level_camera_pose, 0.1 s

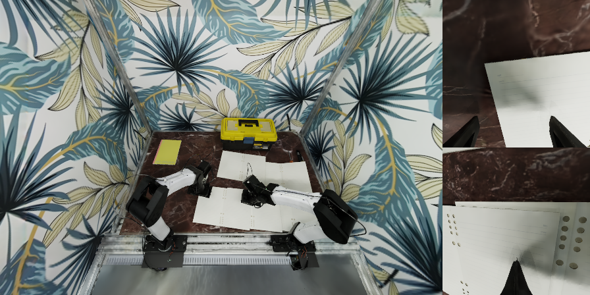R 134 882 340, -33 92 21, 93 36 -11, 0. L -102 880 372, 9 100 2, 97 -8 -23, 80. Camera 906, 1 78 63, 100 -1 0
R533720335467592521593536489000 L475720343509600502597492477080

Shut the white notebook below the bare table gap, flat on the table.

R534721335468592521593535488000 L475723340508600496597491476080
